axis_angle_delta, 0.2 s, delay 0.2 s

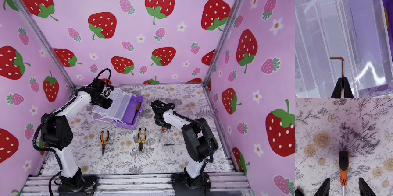R 328 -194 67, 31 -14 -94, -41 -91 0, 47. L 441 176 138, 32 -18 -93, -47 -88 1, 4. Camera -121 -100 900, 63 2 -78, -2 -100 -3

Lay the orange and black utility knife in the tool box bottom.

right position: 0.3 -0.1 -2.9; rotation: 0.34 0.35 0.87 0.3; gripper: 4.8
left position: -0.3 0.2 -0.6; rotation: 0.68 0.73 0.11 0.8; gripper: 0.0
